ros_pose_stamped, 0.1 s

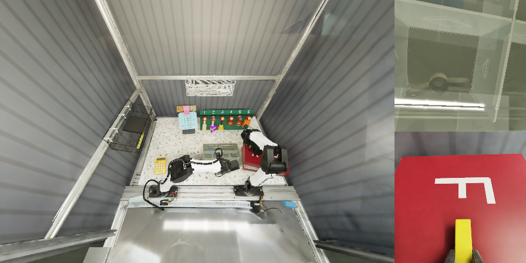R 221 -443 146, -22 -80 -55, -96 27 0, 14. L 144 -123 42, 33 -13 -93, 12 -98 18, 63. Camera -147 49 897, 61 1 -79, -1 -100 -2
right_pose: {position: {x: 0.2215, y: -0.4432, z: 0.1464}, orientation: {x: 0.533, y: -0.701, z: 0.287, w: 0.378}}
right_gripper: {position: 0.0139}
left_pose: {position: {x: 0.1443, y: -0.1229, z: 0.0425}, orientation: {x: 0.981, y: 0.072, z: 0.163, w: 0.078}}
left_gripper: {position: 0.0632}

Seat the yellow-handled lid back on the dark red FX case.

right_pose: {position: {x: 0.2215, y: -0.4432, z: 0.1464}, orientation: {x: 0.533, y: -0.700, z: 0.288, w: 0.378}}
right_gripper: {position: 0.0000}
left_pose: {position: {x: 0.1571, y: -0.1220, z: 0.0492}, orientation: {x: 0.978, y: 0.077, z: 0.173, w: 0.088}}
left_gripper: {position: 0.0621}
